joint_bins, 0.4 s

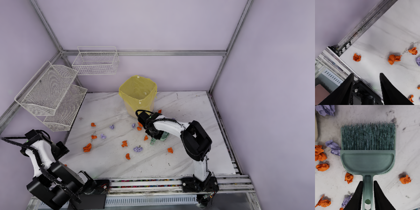R joints 45 110 80 -56 12 74, 284 -60 72, 21 -9 -97, -49 -87 -2, 21. L joints 50 66 50 -62 0 1, 141 470 120, 13 15 -98, 74 -67 0, 51. Camera -130 -48 897, 63 -3 -78, -3 -100 2

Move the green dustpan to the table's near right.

128 128 127 129 129 128 132 128 128 128 128 128 128 143
